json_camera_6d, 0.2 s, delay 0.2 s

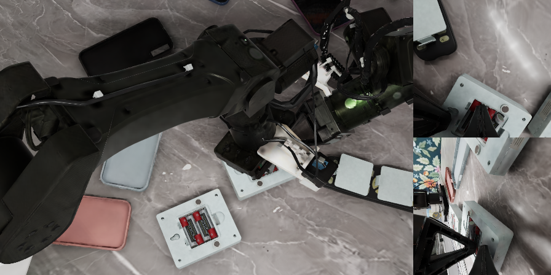R 115 4 728, -79 45 41, 45 -1 89, 0. L 88 40 714, 29 53 79, -61 74 -27, 4. Camera 723, -3 -35 -94
{"right": {"position": [0.115, 0.004, 0.728], "rotation": [-0.408, -0.891, 0.198, 0.455, -0.010, 0.891], "gripper": 0.000}, "left": {"position": [0.088, 0.040, 0.714], "rotation": [0.735, 0.405, -0.544, -0.611, 0.743, -0.273], "gripper": 0.004}}

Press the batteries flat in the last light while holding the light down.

{"right": {"position": [0.121, 0.008, 0.740], "rotation": [-0.414, -0.884, 0.218, 0.498, -0.019, 0.867], "gripper": 0.000}, "left": {"position": [0.083, 0.029, 0.687], "rotation": [0.717, 0.419, -0.557, -0.608, 0.767, -0.206], "gripper": 0.003}}
